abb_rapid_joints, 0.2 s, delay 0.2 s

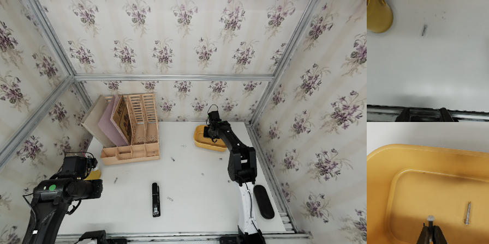R joints 7 139 120 -45 1 15, 570 -217 72, 46 6 -89, -10 -99 -12, 3. L joints 4 56 64 -79 1 0, 181 314 211, 33 3 -94, 7 -100 -1, 28. Camera -63 -26 883, 68 -3 -73, -2 -100 2
T_ROB_R: MoveAbsJ [7.3,139.1,120.0,-44.8,0.8,15.4], vmax, fine, tool0;
T_ROB_R: g_MoveTo 3.0;
T_ROB_L: MoveAbsJ [3.6,55.5,63.5,-78.9,0.5,0.2], vmax, fine, tool0;
T_ROB_L: g_MoveTo 27.7;

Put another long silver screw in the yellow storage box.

T_ROB_R: MoveAbsJ [6.5,140.3,113.8,-33.4,0.3,14.6], vmax, fine, tool0;
T_ROB_R: g_MoveTo 0.0;
T_ROB_L: g_MoveTo 27.6;
